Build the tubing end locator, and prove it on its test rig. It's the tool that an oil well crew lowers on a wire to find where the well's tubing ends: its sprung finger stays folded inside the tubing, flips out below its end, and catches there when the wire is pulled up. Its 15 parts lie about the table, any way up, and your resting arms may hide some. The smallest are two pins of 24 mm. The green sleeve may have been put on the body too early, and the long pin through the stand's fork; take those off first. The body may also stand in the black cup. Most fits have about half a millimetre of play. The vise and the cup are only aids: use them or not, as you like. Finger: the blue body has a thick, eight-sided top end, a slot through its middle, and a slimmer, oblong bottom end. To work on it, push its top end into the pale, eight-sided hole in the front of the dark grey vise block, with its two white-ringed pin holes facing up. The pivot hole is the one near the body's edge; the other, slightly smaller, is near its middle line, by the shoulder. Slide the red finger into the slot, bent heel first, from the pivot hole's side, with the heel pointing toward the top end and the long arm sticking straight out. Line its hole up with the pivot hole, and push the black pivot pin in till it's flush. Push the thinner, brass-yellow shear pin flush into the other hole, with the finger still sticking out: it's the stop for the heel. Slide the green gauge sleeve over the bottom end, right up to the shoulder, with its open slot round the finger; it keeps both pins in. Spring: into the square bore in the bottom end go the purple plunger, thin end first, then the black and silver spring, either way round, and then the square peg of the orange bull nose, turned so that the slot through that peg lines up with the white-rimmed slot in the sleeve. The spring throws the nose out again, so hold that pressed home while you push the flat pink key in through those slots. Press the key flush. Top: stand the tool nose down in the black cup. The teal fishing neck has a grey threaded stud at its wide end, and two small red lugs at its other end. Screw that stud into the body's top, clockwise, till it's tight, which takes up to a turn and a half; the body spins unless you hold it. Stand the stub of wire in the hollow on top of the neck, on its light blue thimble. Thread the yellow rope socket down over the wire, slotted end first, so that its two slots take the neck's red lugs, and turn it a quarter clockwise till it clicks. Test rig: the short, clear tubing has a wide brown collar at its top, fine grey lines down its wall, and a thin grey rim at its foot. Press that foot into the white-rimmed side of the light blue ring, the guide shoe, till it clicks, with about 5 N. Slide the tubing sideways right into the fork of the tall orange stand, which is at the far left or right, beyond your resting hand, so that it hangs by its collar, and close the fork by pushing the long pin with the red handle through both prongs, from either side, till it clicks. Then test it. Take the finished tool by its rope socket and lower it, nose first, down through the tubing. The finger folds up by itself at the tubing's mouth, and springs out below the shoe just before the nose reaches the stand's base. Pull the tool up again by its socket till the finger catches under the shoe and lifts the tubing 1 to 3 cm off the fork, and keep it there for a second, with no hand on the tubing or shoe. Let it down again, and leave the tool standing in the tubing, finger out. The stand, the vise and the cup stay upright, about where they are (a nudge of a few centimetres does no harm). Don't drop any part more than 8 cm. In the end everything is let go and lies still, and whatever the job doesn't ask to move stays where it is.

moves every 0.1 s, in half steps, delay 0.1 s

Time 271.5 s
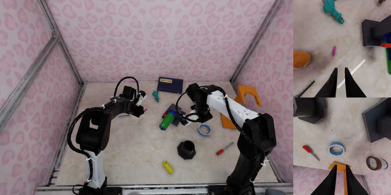C551 R576691362519598511462497592021 L490702385542585531576485437019

R563524504496518498500 L499518519500516526500
R549522502496512498500 L495518511497514523500
R539524501496510498500 L493520508495512522500
R537524500496510498500 L495520513496512520500
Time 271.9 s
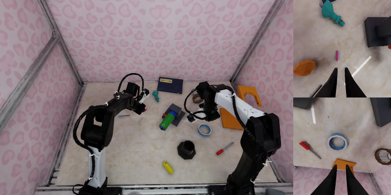C551 R588692365520598509473496596021 L491702390535589531571496430019

R535524499494510498500 L496520509497510518500
R531524498494508498500 L496520505495508517500
R524524495494506498500 L495518502496506516500
R521524496494504498500 L494518504495506513500
